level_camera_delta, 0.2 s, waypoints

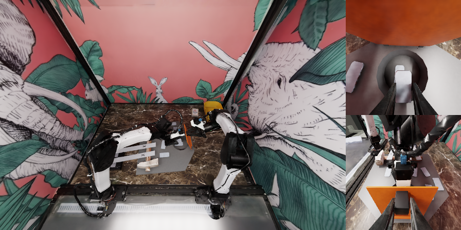R 117 610 356, -89 45 -7, -8 0 100, 24. L 31 708 347, 65 76 5, 12 -3 -99, 29. Camera 796, 1 77 64, 100 -1 0

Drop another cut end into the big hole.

R499501498499499500486 L506486503502502495471
